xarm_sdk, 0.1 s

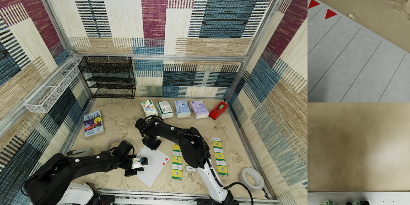R 289 29 16, -1 -2 -100, -56 -83 2, 12. L 159 83 16, 0 -66 -75, -100 0 -1, 0. Camera -102 -1 834, 69 3 -72, 3 -100 -1
right.set_servo_cartesian([289.0, 28.9, 15.9, 178.8, -0.2, -34.0])
right.set_gripper_position(111)
left.set_servo_cartesian([159.0, 82.5, 15.8, -179.6, -41.2, -90.2])
left.set_gripper_position(0)

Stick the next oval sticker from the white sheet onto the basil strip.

right.set_servo_cartesian([290.3, 28.9, 56.8, 179.6, -0.2, -34.0])
right.set_gripper_position(68)
left.set_servo_cartesian([156.1, 87.6, 10.2, -181.0, -39.6, -88.8])
